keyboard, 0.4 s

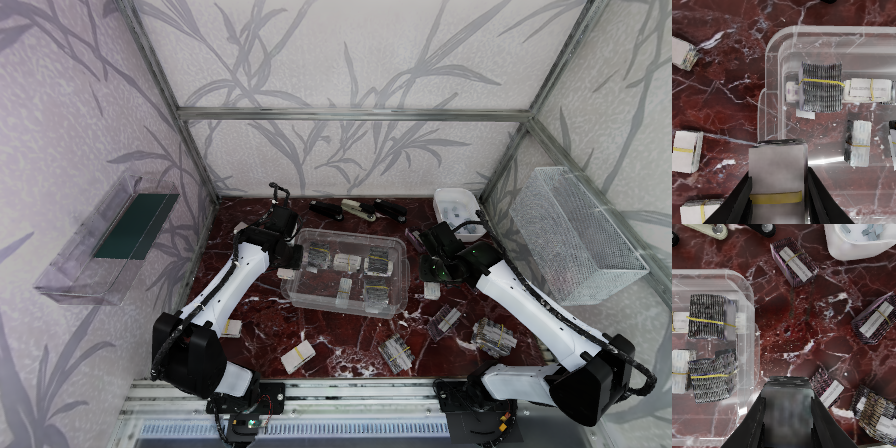R 273 696 401, 6 88 47, 99 0 -13, 32. L -131 715 447, 6 91 40, 99 -1 -13, 44. Camera 883, 1 77 63, 100 -1 0

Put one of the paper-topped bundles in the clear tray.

R> x10 L> d38 f20 i1 e1 l1 x44
